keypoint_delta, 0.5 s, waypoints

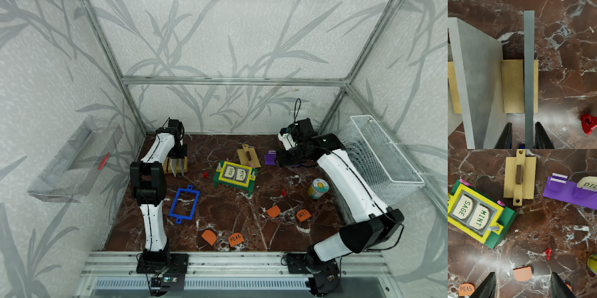R 248 616 451, -19 89 41, 97 9 24, 52. L -228 771 585, -3 97 25, 100 2 4, 22. Camera 886, 1 77 64, 100 -1 0

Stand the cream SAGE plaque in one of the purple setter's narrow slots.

R337549555549515514542509455 L479422368553478525548484558
